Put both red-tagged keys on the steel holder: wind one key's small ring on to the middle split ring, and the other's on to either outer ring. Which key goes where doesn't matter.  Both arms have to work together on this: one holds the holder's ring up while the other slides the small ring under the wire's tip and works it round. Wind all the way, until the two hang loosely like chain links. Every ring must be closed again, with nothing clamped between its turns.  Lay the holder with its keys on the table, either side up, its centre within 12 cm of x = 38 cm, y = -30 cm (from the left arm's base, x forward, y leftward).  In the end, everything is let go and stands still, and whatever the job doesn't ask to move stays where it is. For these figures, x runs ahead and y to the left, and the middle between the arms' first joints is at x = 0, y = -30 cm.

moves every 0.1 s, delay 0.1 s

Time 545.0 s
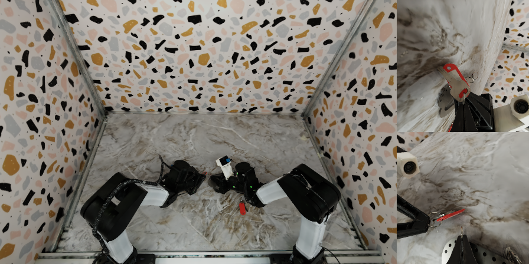C550 R518716365427549548567535566002 L511707361566553553532416543002

R505499498 L507510502
R505498498 L506513502
R505498498 L505513502498498501500
R505497498 L505513503497498500500
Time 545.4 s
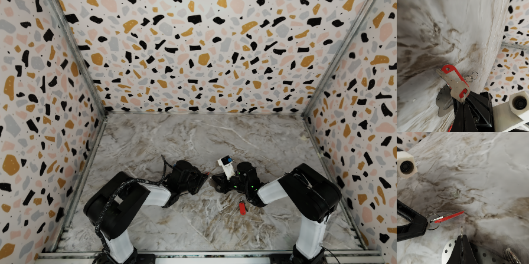C550 R520716366427549548567536565002 L513708361567552553533415542002

R505497498 L505513503497498500500
R505497498 L505513503497498500500
R505497498 L505513502497498500500
R505497498 L505513502497498500500
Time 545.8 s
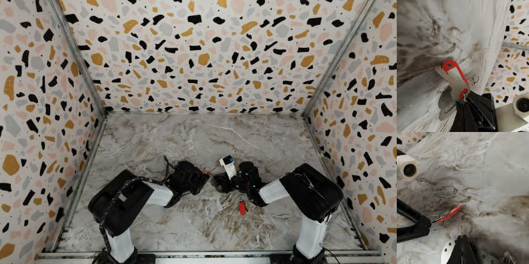C550 R522716366427549548567536565002 L515709362567552553533416542002

R505497498 L505513503497498500500
R504497498 L504513503
R504497498 L504513502
R503497497 L503512501
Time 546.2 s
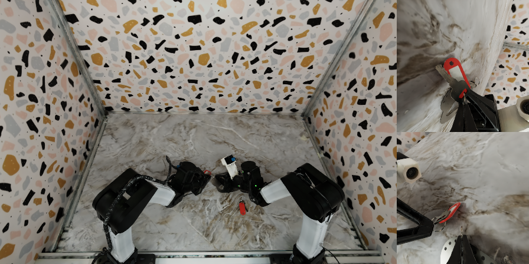C550 R523716367427549548567536565002 L517710362566552553533416543002

R502497497 L502511501
R501497497 L501510501
R500497497 L500510501
R500497497 L500510501497499501500
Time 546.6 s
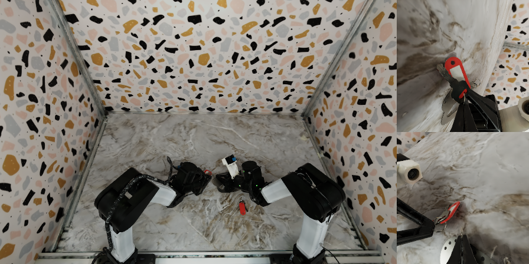C550 R524716367427549548567536565002 L517711362566552553532415542002

R500497497 L500510500497499501500
R500497497 L500509500
R500498498 L499506499
L499503500
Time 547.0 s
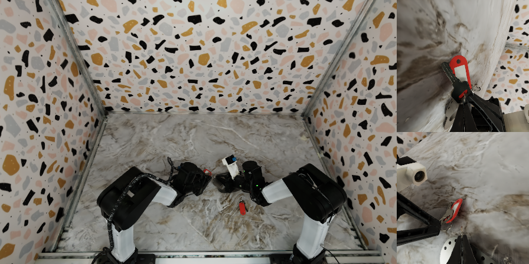C550 R524715366426549547566535567002 L517713362566554553533417545002

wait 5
R499499501500501501499 L500500500500500499500
R499497502501501501499
R498496502502501503499 L501499501501499498500
R499494503503502504499 L502498501501499497500
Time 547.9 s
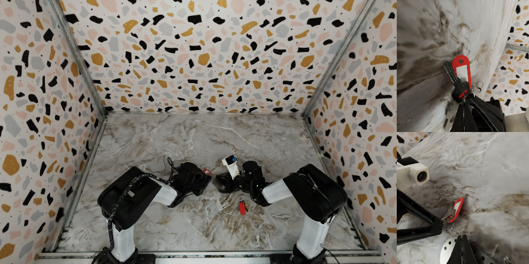C550 R524715366426549547566535567002 L517713363566554553532417545002

R498493503503502506499 L503498501502499496500
R498493504504502507499 L503498501502499495500
R497493504503503507499 L504498500502499495500
R498496504503503507499 L503499498502499495500
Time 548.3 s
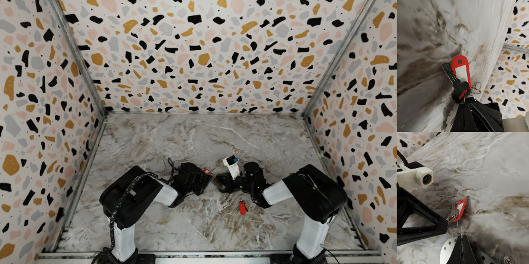C550 R524713366425543550565535568002 L518713364567551554528415544002

R498500503501502506499 L502500497502499496500
R499503502500502505499 L501502496502499497500
R499505501499502504499 L500504495
R499506500499501503499 L500504494
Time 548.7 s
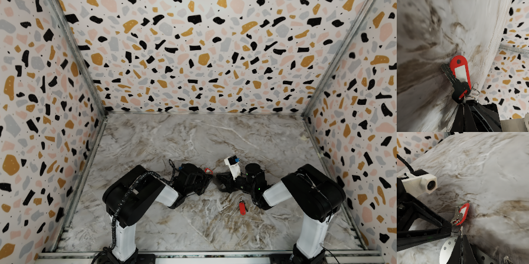C550 R524713366424541551565536567002 L519713364567548556526414544002

R499506501499501503499 L499503494
R499505501 L499502495
R498505500 L499502495
R498505500 L499502495
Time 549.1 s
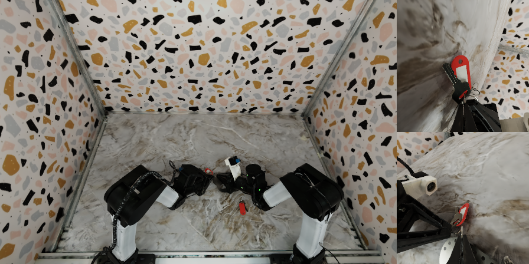C550 R524713366424540551564537567002 L519713364568548556525413543002

R498505500 L499503495
R499505501 L499503496
R500502501 L499502498
hold
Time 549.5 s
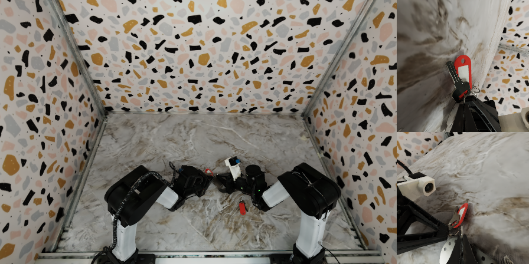C550 R524714366424539551564538566002 L519713363568547556525413543002

hold
hold
hold
hold
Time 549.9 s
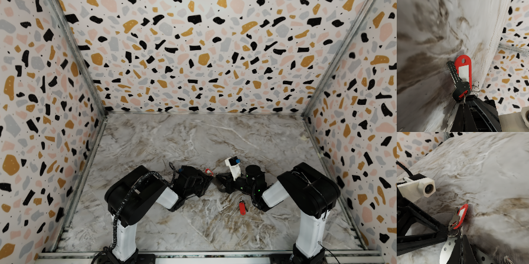C550 R524714366424539552564539566002 L519714363568547556525413543002

hold
L500500500
L500500501
L500499501500500499500
L501499502
L501499503
L501499503500500498500
L502498504
L502498504501499497500
L502497505502499497500
L502496505502499497500
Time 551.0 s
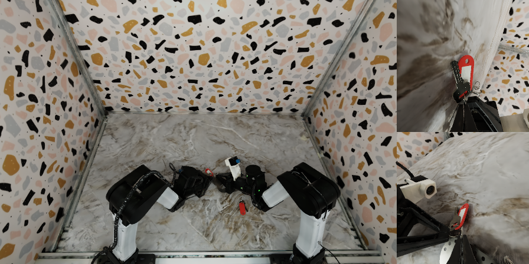C550 R524714366424539552564539566002 L519714363568547556523413543002

L502496504502500497500
L502495504
L502495504
L501495504
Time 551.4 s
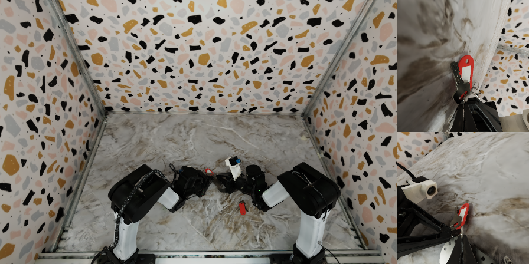C550 R524714366424539552564539566002 L520714363569545557522412543002

L501496503
L501497503
L502497502
L502497502
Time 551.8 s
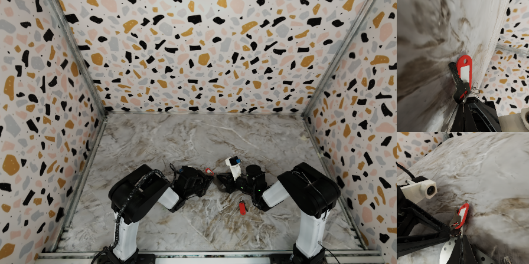C550 R524714366424539552565539566002 L520714364569545557522412542002

L502497501
L502497502
L501498502
L502498501
L502497501
L501497501
L501498501
hold
R498499499
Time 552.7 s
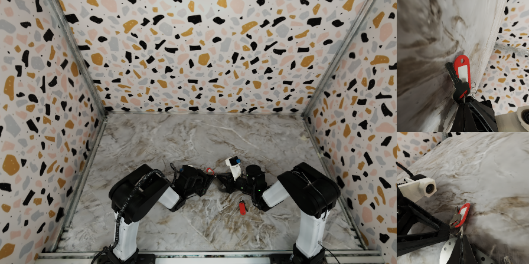C550 R525715366424539552565539566002 L521713364570543557521411541002

R498498500 L498503499
R499499500 L498504498
R499499500 L498504498
R499499500 L498504498
R499499500 L498504498
L498504498
L498503498
L498503498
L498503499
R499498500 L498503499
R499498500 L498503499
R499498500 L498503499
R499498500 L498502499
R499498500 L499502499
R499498500 L499502499
R499498500 L500502500
